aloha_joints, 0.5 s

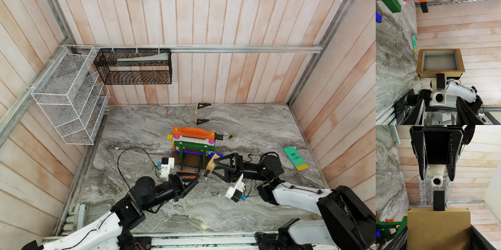R joints 28 77 21 66 -55 -85, 217 -37 230, 12 99 10, -4 -10 99, 71. L joints -50 44 19 21 16 -85, 168 36 233, 41 -91 -6, -3 -8 100, 41. Camera -123 71 887, 63 -2 -78, -2 -100 0
[-0.871, 0.769, 0.337, 0.364, 0.278, -1.488, 0.44, 0.486, 1.343, 0.371, 1.144, -0.965, -1.476, 0.76]

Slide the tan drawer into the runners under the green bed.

[-0.891, 0.808, 0.343, 0.409, 0.242, -1.490, 0.44, 0.486, 1.349, 0.369, 1.147, -0.967, -1.478, 0.46]
